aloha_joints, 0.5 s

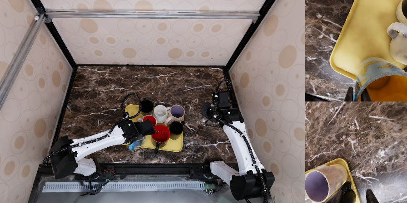R joints 5 65 60 -55 1 38, 280 -283 199, 51 3 -86, -46 -83 -30, 31. L joints -61 84 62 -66 -21 -77, 175 115 126, 33 14 -93, 29 -96 -4, 9. Camera -105 20 997, 48 -2 -87, -1 -100 2
[-1.063, 1.458, 1.084, -1.152, -0.368, -1.344, 0.09, 0.094, 1.132, 1.051, -0.953, 0.020, 0.663, 0.33]

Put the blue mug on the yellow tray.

[-1.064, 1.460, 1.094, -1.160, -0.406, -1.352, 0.00, 0.094, 1.132, 1.051, -0.953, 0.020, 0.663, 0.33]
